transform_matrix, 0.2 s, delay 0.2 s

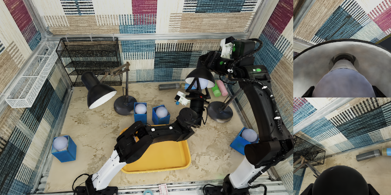R 457 -194 420, 82 40 -42, 10 -81 -58, 59. L 375 -165 363, 87 -20 45, -20 69 70, 64. Camera -163 71 886, 65 0 -76, 1 -100 0
right matrix: 0.569 0.097 0.817 0.457 -0.434 -0.808 0.398 -0.194 0.698 -0.581 -0.418 0.420; gripper: 0.059
left matrix: 0.453 -0.204 0.868 0.375 0.697 0.688 -0.202 -0.165 -0.556 0.696 0.454 0.363; gripper: 0.064

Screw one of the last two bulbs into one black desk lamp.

right gripper: 0.040
left matrix: 0.398 -0.300 0.867 0.379 0.833 0.515 -0.204 -0.164 -0.385 0.803 0.455 0.366; gripper: 0.053
